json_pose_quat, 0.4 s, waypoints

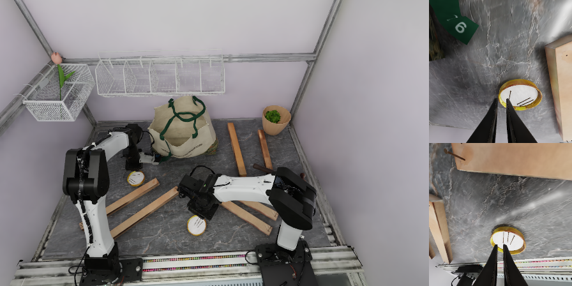R 162 -6 59, 6 19 -98, -56 -80 -19, 11. L 406 272 43, 5 9 -99, -99 -8 -6, 12. Camera -135 -24 855, 63 -7 -77, -10 -99 2
{"right": {"position": [0.162, -0.006, 0.059], "rotation": [0.101, -0.949, 0.298, 0.000], "gripper": 0.011}, "left": {"position": [0.406, 0.272, 0.043], "rotation": [0.049, -0.736, 0.675, 0.010], "gripper": 0.012}}

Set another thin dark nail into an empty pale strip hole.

{"right": {"position": [0.137, -0.011, 0.049], "rotation": [0.053, -0.916, 0.385, 0.100], "gripper": 0.012}, "left": {"position": [0.395, 0.283, 0.032], "rotation": [0.051, -0.722, 0.687, 0.069]}}
